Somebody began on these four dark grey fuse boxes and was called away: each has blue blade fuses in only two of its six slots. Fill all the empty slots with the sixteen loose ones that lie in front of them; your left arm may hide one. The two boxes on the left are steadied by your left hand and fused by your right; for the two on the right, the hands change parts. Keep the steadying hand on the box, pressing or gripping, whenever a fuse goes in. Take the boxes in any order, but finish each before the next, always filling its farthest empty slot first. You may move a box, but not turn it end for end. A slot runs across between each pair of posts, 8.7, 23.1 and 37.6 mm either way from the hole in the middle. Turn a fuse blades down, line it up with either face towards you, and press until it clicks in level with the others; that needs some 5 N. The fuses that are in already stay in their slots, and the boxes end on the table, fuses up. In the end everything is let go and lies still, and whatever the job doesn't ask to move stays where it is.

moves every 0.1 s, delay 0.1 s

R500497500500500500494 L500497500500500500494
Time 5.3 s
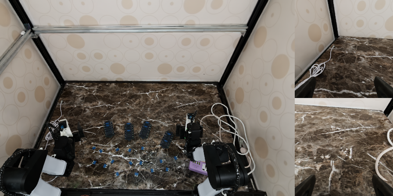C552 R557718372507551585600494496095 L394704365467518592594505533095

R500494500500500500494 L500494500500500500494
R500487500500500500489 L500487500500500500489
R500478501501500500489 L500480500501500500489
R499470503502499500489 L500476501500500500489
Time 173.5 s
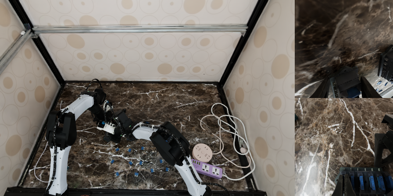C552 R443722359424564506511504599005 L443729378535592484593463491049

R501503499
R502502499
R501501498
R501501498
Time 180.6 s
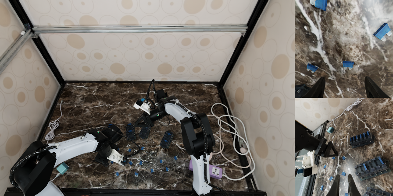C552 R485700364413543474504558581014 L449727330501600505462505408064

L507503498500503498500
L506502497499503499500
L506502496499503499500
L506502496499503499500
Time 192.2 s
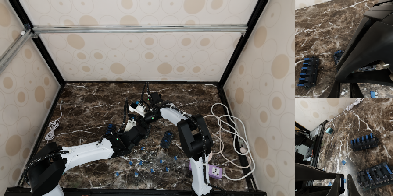C552 R479702362414543474504557582012 L477705358499566575599513490016

R500500501501500500494
R500500502501500500495
R500500502
R500500502
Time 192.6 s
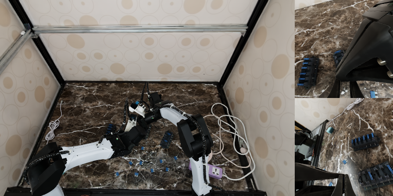C552 R479702361414543474504557582004 L477705358499567575599513489016

R500500502
R500500502500500500504
hold
hold
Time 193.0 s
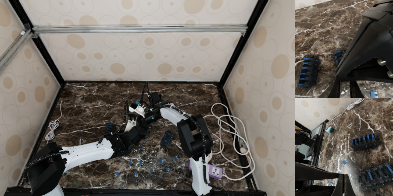C552 R479702361414543474503557582004 L477705358499566575599513489016

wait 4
R500502501
hold
R500502501
hold
R500502501
R500502501
R500502501 L501501500499500500540
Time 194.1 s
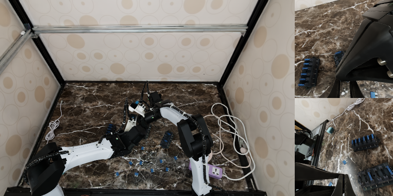C552 R478701361414544474503556583004 L477705358499566575599513490016

R500502501 L500501500499500499540
L499503499499500500540
L498505498498500501522
L497505498498500501513
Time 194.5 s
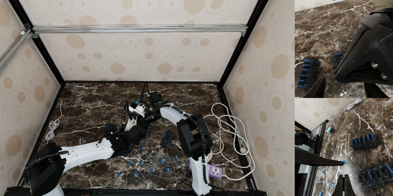C552 R479702361414544473504558581004 L478704359500565576599511490067

L497506497
L497506497
L497506497
L497506497
R500498501 L496506495
R500497502 L496506492
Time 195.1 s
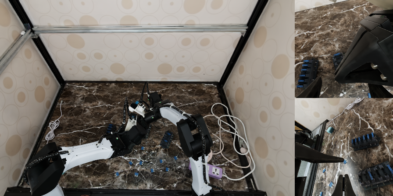C552 R479702361414544473504558581004 L478704359500565576599511490075

R500496505503499500500 L495512487498498501500
R500496508506499500500 L494518483499495500500
R496503516516496497500 L491536486500486497500
R494511523525494495500 L492549490502478493500
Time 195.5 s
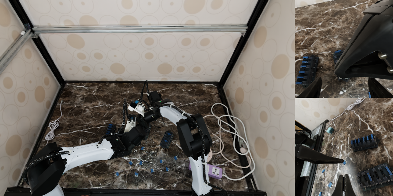C552 R478701362414544473503556583004 L477706357499566575599509494075

R491521530535492491500 L493554498504476493500
R489529533542490489500 L491552502504478494500
R491528530540490490500 L491534506505485496500
R493525529535492491500 L494519508505491497500
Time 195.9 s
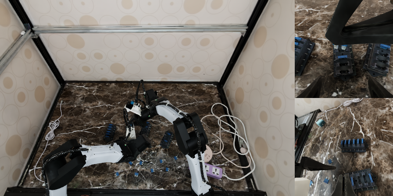C552 R475706369419555479496530595004 L476721356488566574599504514075

R498518521525495494500 L494513510504495499500
R500513516518498496500 L494515509502497501500
R501509511512500497500 L491517509501498503500
R502510506508501498500 L490518509501498504500
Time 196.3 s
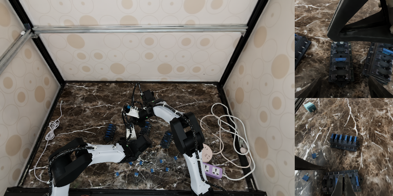C552 R473711373423562487491510599004 L476724358487564576598498518075

R502510502505501498500 L492515506500499504500
R502508502504501498500 L493514503500500505500
R501504503504501498500 L493511501500501505500
R501503504504501498500 L494510500499501505500
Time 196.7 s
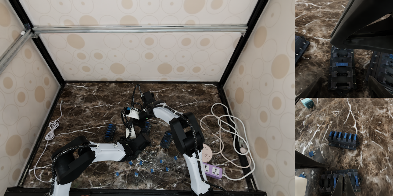C552 R473714373423563488490507599004 L476726361487563576598496520075

R502503504503502498500 L493510499499501506500
R502503504503502499500 L492511498499501506500
R502503503503502499500 L492510498499501506500
R502502503 L492511498498501506500
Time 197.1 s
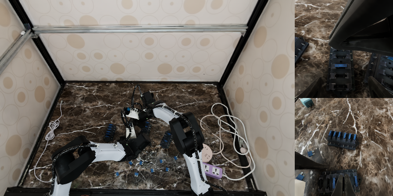C552 R473714373423563488490506599004 L476726361487563577598495520075

R501498503 L492510497498500506500
R500495503 L493507498499500505500
R500495501 L495503498500500503500
R500495500 L496501499
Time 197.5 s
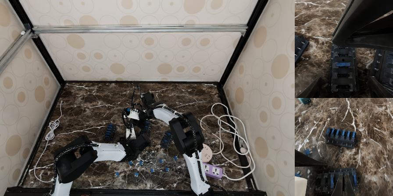C552 R474716374424564490491505599004 L475729361486563576598499519075

R500496500
R500495500
R500495500
R500495500
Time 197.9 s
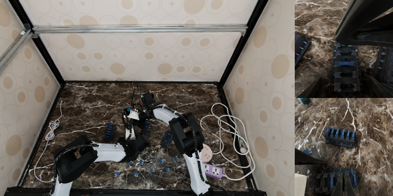C552 R474716374424564490491505600004 L474729361484563576598501519075

R500496500
R500496500
R500497499
hold
hold
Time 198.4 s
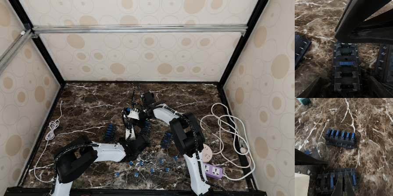C552 R474714374424564491492504600004 L474729361484563576598501519075

hold
hold
L501499500500500500494
L501499500500500499494
L501499500500500500489
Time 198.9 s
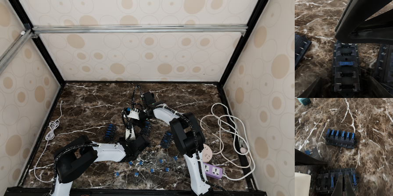C552 R474714374424564491492504600004 L474729361484563576598501519072

L501499500500500499489
L501499500500500500489
L501499500500500500489
L501496498500501499489
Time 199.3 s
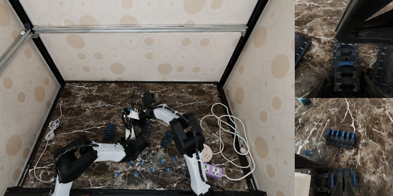C552 R474714374424564491492504600004 L474729361484563576598501519056

L501494496500502500489
L500493492500504500489
L500492488500506500489
L500493486500507499489
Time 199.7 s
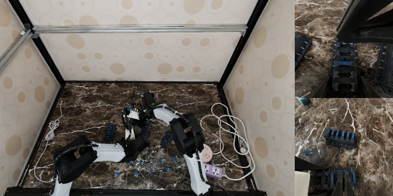C552 R474714374424564491492504600004 L473729360484563576598502519047

L503495487500508498494
L507497490500507497494
L511499492500507497494
L511499494500506497504
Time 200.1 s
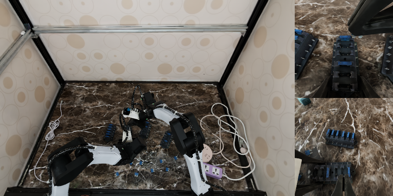C552 R474714374424564491492504600004 L470729357486563577599503516046

L511499494499505497500
L510499494499505498500
L509499494498504498500
L509499494498504498500
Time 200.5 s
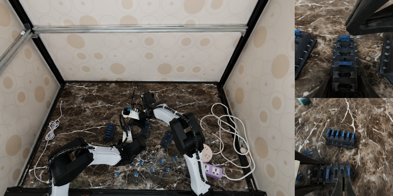C552 R474714374424564491492504600004 L471729357487562577599502515046

L509499495498504498500
L508499495499504498500
L506499496499503499500
L503499498
hold
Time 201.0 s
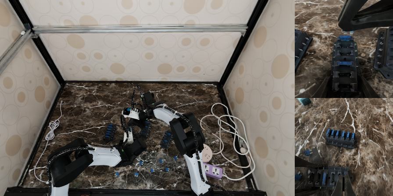C552 R474714374424564491492504600004 L473729356490563577599501511046

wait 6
R499501499
R499501498
R499503497
R498503497502500501500
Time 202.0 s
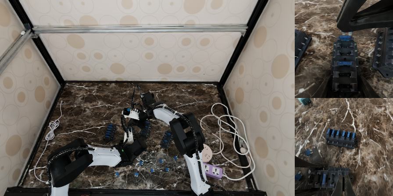C552 R474715373424564490491505600004 L473729356491563577599501511046

R497502498503501502500
R496500499504501502500
R495496502505501503500
R495494505506501503500
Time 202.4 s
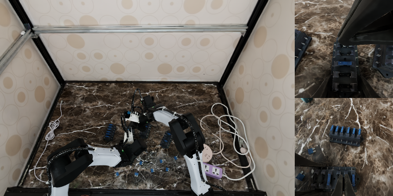C552 R474718370424564489492507599004 L473729356491563577599501511047

R496494506505501502500
R497494507505501502500
R498494506504501501500
R498494506504501501500
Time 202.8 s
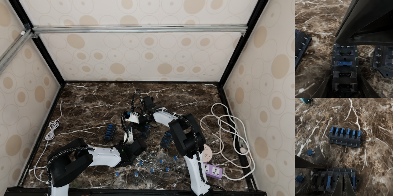C552 R473718370423564491492505600004 L473729356491563577599501511047

R498495505503501501500
R499496505503501501500
R499498503
R500500502
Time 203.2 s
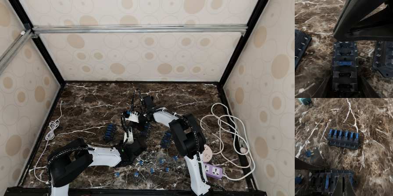C552 R473716371422563492492503600004 L473729356491563577599501511047

hold
hold
hold
hold
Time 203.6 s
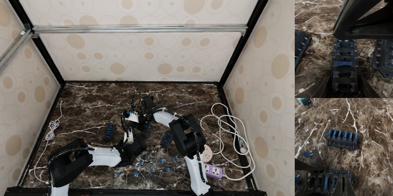C552 R473716371422563493492502600004 L473729356491563577599501511047

hold
R502506499499500499500
R503511498498500498500
R503515497497500498500
R502519497496500498500
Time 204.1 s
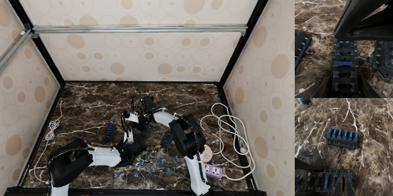C552 R473717371423563493493502600004 L473729356491563577599501511047

R504524496495501496500
R506529495494501494500
R508531495493502493500
R509531495493502493500
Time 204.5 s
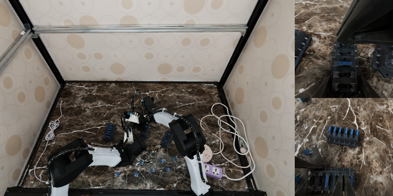C552 R474718371424564493494503600004 L473729356491563577599501511047

R503521496495500497500
R498511498497499501500
R498511498497499500500
R498512498497499500500
R499512498497499500500
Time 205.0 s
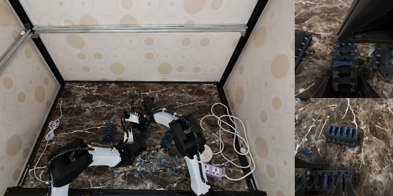C552 R474718371424565494494502600004 L473729356491563577599501511047

R499512498497499500500
R499512498497499500500
R499512498496499500500
R499512498497499500500
R499510498497499500500
R499506499
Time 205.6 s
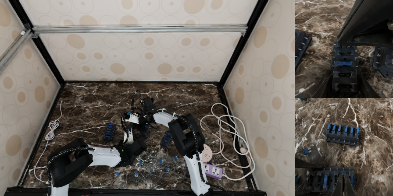C552 R473720371424565493494503600004 L473729356491563577599501511047

R500506499
R500506499
R501506499
R501505499
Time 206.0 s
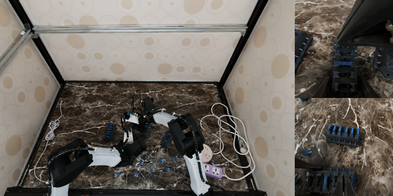C552 R473720371423563492493504600004 L473729356490563577599502511047

R503503499
R503502499
R503502499
R503502499
R503502499
R502502500
R502502500
R502502500
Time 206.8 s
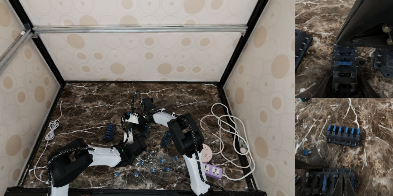C552 R473721371423563492493504600004 L473729356490563577599502511047

R502502500
R502502500
R502502500
R501502500
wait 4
R516534485491503488500 L500498502501500499500
R532567470483505477500 L500497504501499499500
R544585464480506470500 L493517490493502504500
R557603459478508462500 L486537477484505509500
R567612444472507456500 L484541473483505510500
R577622428466506451500 L481544471481505511500
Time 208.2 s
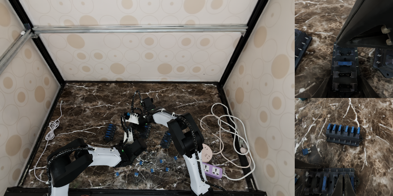C552 R473721371423564492493504600004 L473729356491563577599501511047

R575619435469507452500 L481543472482505511500
R572612442472507455500 L480543473482504511500
R572609438471507455500 L480543473482504511500
R572609433469506454500 L480543473482504511500
R572609435470506454500 L480543473482504511500
R572609437471506455500 L481543473482505511500
R548574459480505470500 L491519487492502505500
R522540481490503485500 L501495502502500499500
R509520490495501494500 L501496502
R496496500501499504500
R497499498501499503500
R498500498
R499502498
R500502498
R499502498
R499502498
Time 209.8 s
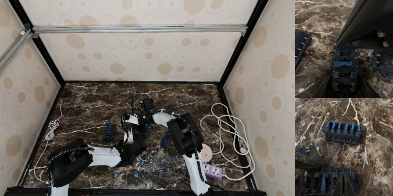C552 R473722371424565492493504600004 L473729356491564577599501511047

R500502499
R500502499
R500502499
R500502499
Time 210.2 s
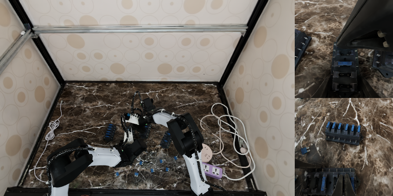C552 R473722371424564492493504600004 L473729356491564577599501511047

R500502499
R500502499
R500502499
R500502499500500500514
R500502499500500500506
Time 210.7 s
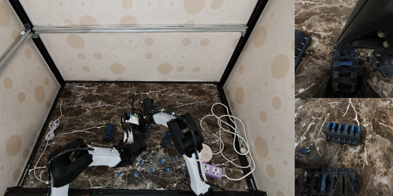C552 R473722371423564492493504600006 L473729356491563577599501510047

hold
hold
hold
hold
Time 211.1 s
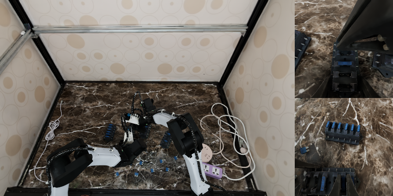C552 R473722371423564493493503600010 L473729356492564577600501510047

hold
R500499498
R499497499
R499492499501500501500
R499487500502500501500
R503481502503500502500
R508474505505500503500
R521470510506500504500
R532465514506499504500
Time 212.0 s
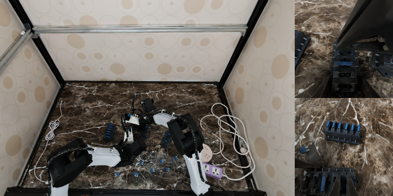C552 R474722371424564493493503600010 L473729356492564577600501509047

R541464518506499505500
R542460520508498507500
R530456518510496509500 L498501500
R517454514511495510500 L498501500
